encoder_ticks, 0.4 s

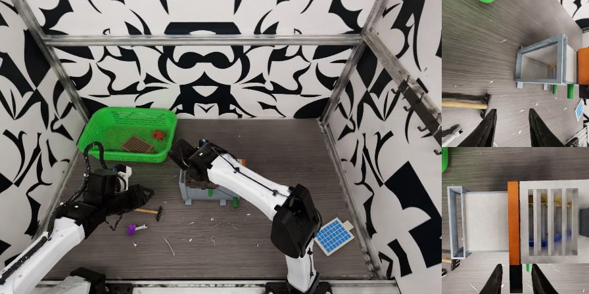R joints 50 110 104 -68 18 49, 312 -10 167, 39 0 -92, -3 -100 -2, 29. L joints -14 60 37 -22 19 -37, 274 176 136, 55 -48 -69, 7 -79 61, 34. Camera -108 -57 884, 62 -1 -79, -1 -100 1
2618,3303,3226,1278,2247,2608,29,1885,2726,2470,1793,2261,1626,34

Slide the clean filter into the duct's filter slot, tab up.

2638,3300,3298,1180,2238,2618,30,1885,2726,2470,1793,2261,1626,34
